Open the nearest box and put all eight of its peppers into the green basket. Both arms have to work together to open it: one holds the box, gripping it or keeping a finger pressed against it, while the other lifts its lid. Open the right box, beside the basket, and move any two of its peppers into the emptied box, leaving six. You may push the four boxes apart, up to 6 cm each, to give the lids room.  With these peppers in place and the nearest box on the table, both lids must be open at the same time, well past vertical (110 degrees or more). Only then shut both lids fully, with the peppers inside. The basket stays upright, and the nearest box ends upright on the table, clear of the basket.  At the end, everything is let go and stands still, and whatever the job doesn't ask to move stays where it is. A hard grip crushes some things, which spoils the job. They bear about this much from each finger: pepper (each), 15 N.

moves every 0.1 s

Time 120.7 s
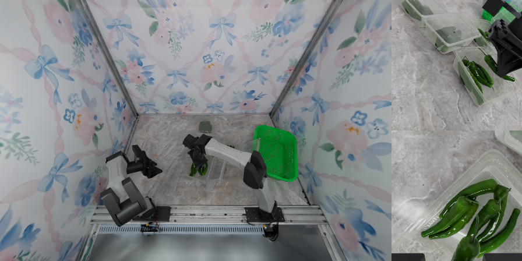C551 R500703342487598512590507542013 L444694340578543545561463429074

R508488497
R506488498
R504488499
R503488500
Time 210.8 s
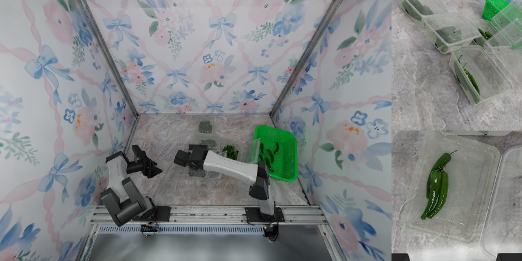C551 R501691329509593536599494490024 L444694340578543545561463429074

R487518524499503514500
R482513527500503518500
R478509526500503520500
R479499519501501518500
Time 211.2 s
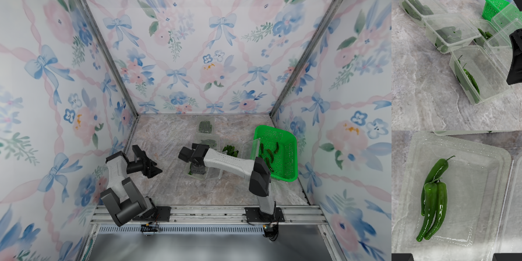C551 R501701336505594533599500484022 L444694340578543545561463429074

R478495516502501517500
R480494514502500515500
R484496513501500514500
R487496513501500512500
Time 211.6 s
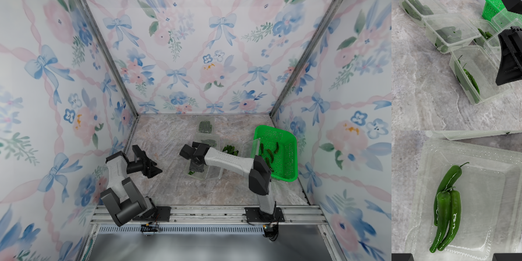C551 R498704340497594533598509483022 L444694340578543545561463429074

R489496512501501511500
R489494510501500510500
R490494507501500509500
R491495507501500508500
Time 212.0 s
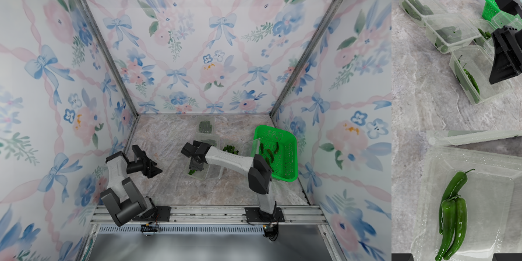C551 R496705343493594534597514482022 L444694340578543545561463429074

R492497507501500508500
R493497507501500507500
R494495505501500506500
R494493503501500506500
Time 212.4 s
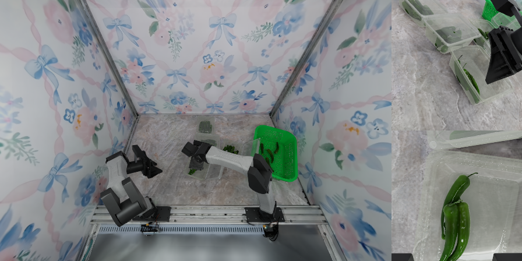C551 R496707345491594534597516481022 L444694340578543545561463429074

R494493502501500505500
R496493501500500504500
R496492501500500504500
R497493501500500504500
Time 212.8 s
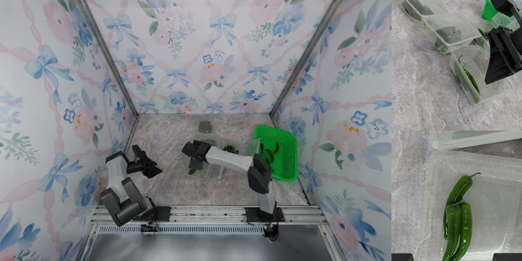C551 R495707345490594534597518481022 L444694340578543545561463429074

R497493501501500503500
R499493501
R499493500
R500495500
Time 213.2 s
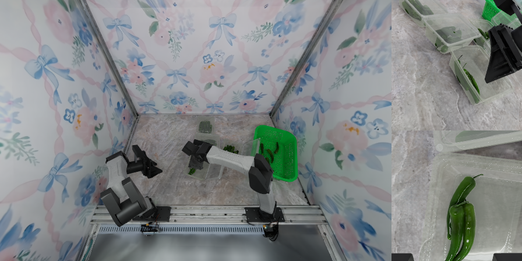C551 R494705345488593534596520481022 L444694340578543545561463429074

R500498500
hold
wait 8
R499510503
R497519506
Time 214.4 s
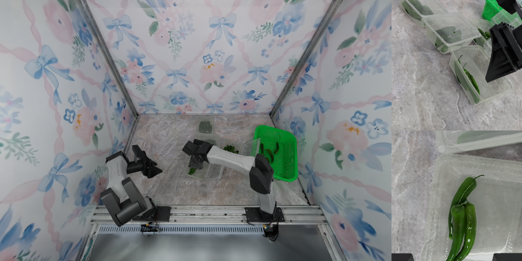C551 R494705346487593535596521481022 L444694340578543545561463429074

R495529509
R494536512
R495538513
R496535511
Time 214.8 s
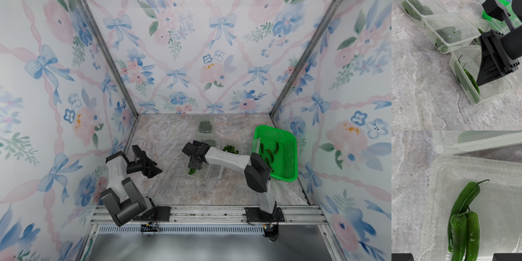C551 R493711348487593535596521481022 L444694340578543545561463429074

R496530510
R495526509
R496521507
R498518505
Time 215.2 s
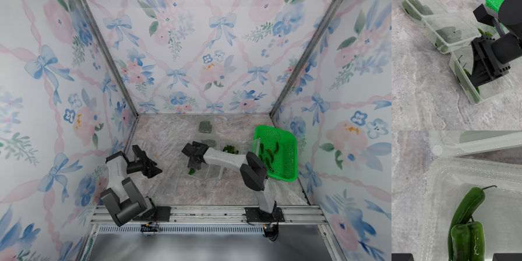C551 R492716350486592536596521482022 L444694340578543545561463429074

R500515503499500499495
R501513502499500499495
R501513502499500498495
R502513501498500498496
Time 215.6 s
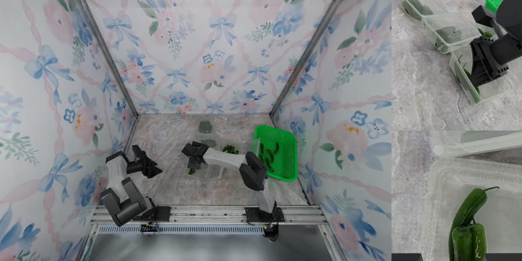C551 R491717350486592536596522482014 L444694340578543545561463429074

R501511501499500498495
R501508501499500499495
R500506501
R501506500
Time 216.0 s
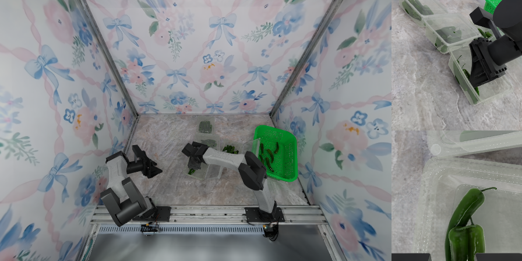C551 R491718351486593535596522482008 L444694340578543545561463429074

R503498499
R505490499
R507480498
R508470498
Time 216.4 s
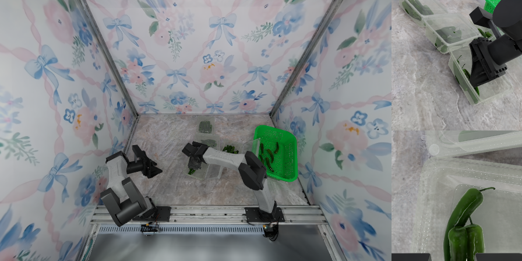C551 R492718351487593534596520482008 L444694340578543545561463429074

R509458498
R507447499
R507443498
R507441497
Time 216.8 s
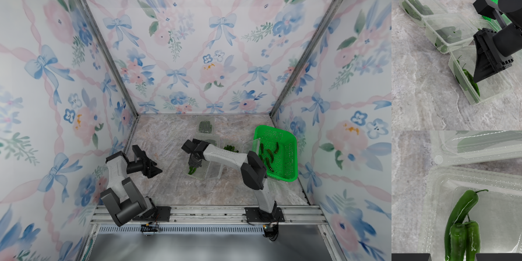C551 R493711351489594533597518481008 L444694340578543545561463429074

R507450496
R506459496502500503500
R506468496502500502500
R505472497502500502500
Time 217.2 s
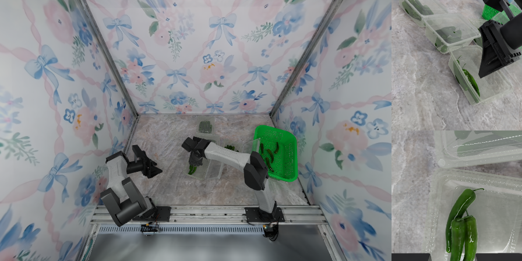C551 R494707350490594532597517481008 L444694340578543545561463429074

R503472498502500503500
R501471499503500504500
R500473500503500505500
R499478501503500504500
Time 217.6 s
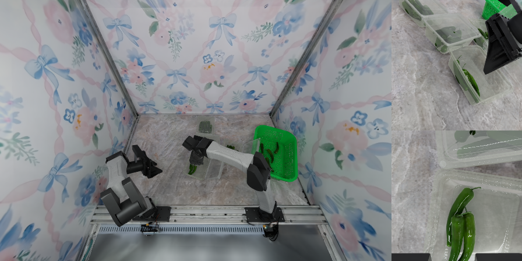C551 R495701350488593533596519482008 L444694340578543545561463429074

R499488501
hold
R502507499
R502508499
R502508499
R502508499
R502507499
R502507499
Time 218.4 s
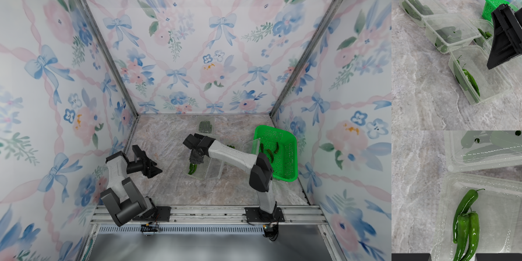C551 R495698350486593535596521482008 L444694340578543545561463429074

R501506499
R500505500
R500505500
R500504500
R500504500
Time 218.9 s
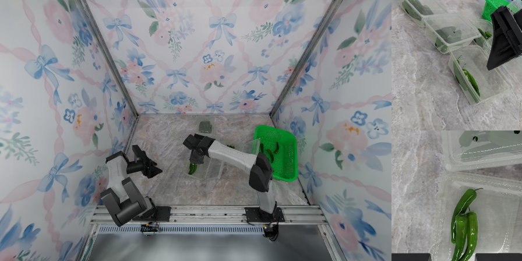C551 R495699350487593534596521482008 L444694340578543545561463429074

R500503500
hold
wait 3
R505496505501500501500
R511492509502499501500
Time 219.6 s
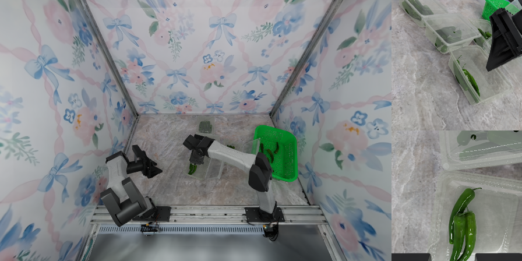C551 R496700350488593534596519482008 L444694340578543545561463429074

R521485516505498502500
R527476521507497503500
R529465523509496505500
R527457525511494507500
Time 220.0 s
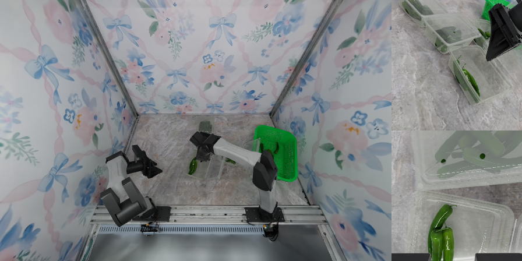C551 R506699356490593535597517483008 L444694340578543545561463429074

R526456525512493508500
R527461523511493506500
R528465522510493505500
R528466521510493505500
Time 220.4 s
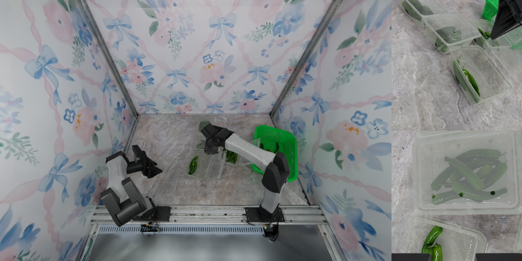C551 R517691364487590542597521487008 L444694340578543545561463429074

R528466521510492505500
R528464520510492505500
R527464521511492505500
R527465520511492505500
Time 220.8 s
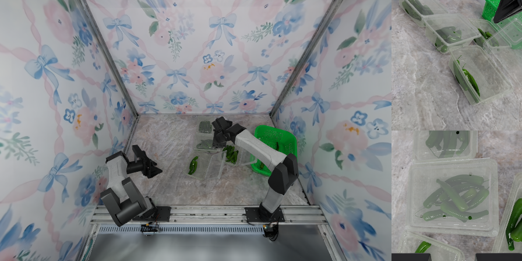C551 R527685371483587547597523493008 L444694340578543545561463429074

R528466520511492505500
R529467520511492505500
R529467520511491505500
R529468520512491504500
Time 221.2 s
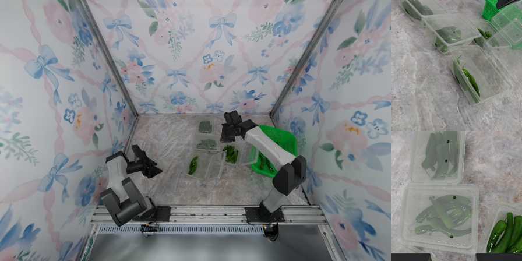C551 R537680377480583551597525497008 L444694340578543545561463429074

R529469520513490504500
R528468520514490504500
R529468521513489503500
R529470521512488501500
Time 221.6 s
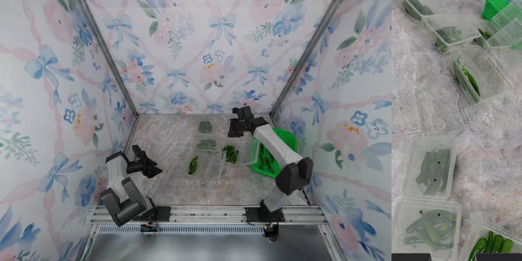C551 R548676384476580556596526504008 L444694340578543545561463429074

R529471522511485498500
R528472523511483495500
R529481522509482492500
R531492519506481490500
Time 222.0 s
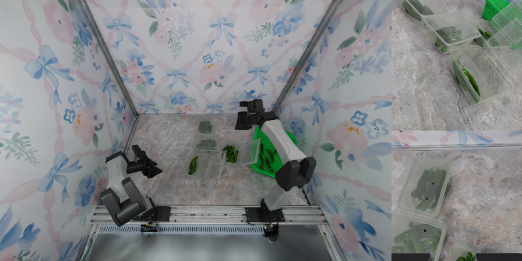C551 R561668394473574561596520519008 L444694340578543545561463429074

R533500516504480488500
R533501516504480488500
R533502515505479487500
R533503514506479487500
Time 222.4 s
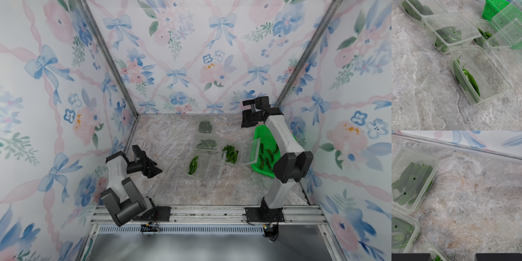C551 R572672400472576559594508534008 L444694340578543545561463429074

R534505511506479487500
R535506509506479487500
R536507507505481489500
R536508506503484490500
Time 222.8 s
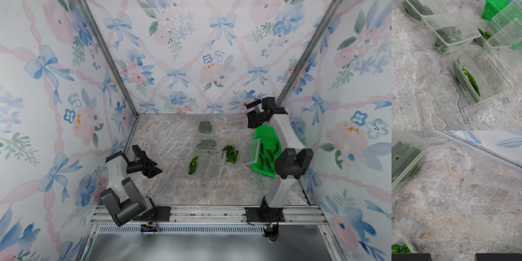C551 R584677402472578556587496549008 L444694340578543545561463429074

R536509503500488492500
R535511501497492494500
R534512497495494496500
R534514494493496497500
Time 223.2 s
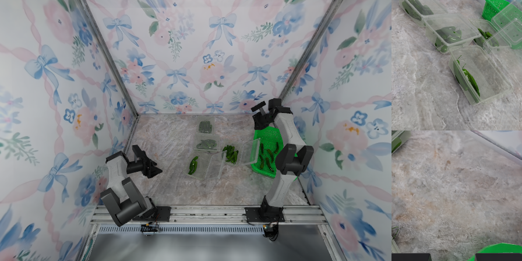C551 R597683402474582551584493554008 L444694340578543545561463429074

R533515490493497497500
R532515488493497498500
R532516487493497498500
R532517488493497497500
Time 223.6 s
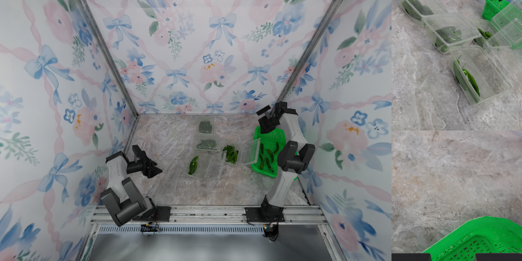C551 R608691399476587543584496555008 L444694340578543545561463429074

R531518489492498497500
R531519489492498496500
R531519490492498496500
R531520490492498495500
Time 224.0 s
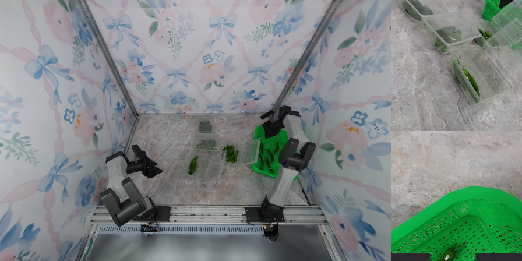C551 R618700395477591534583500556008 L444694340578543545561463429074

R529521491495499496500
R525521493498499497500
R516513496500499497500
R511515500502498497500
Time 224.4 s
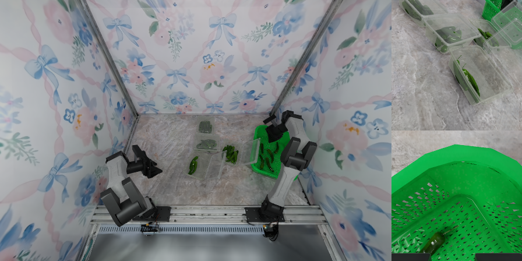C551 R625707391478593529583502555008 L444694340578543545561463429074

R507515504503498497500
R506516505503499498500
R505510507503499498500
R505507509504500497500
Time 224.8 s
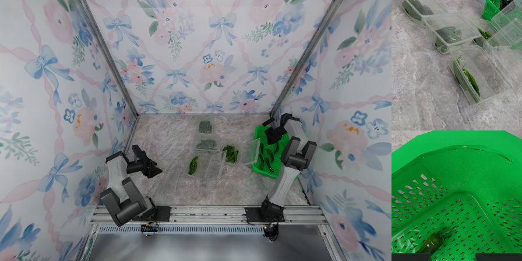C551 R625712391478593529583502556008 L444694340578543545561463429074

R505508507504500498500
R503510505
R503508504
R504505506503500498500
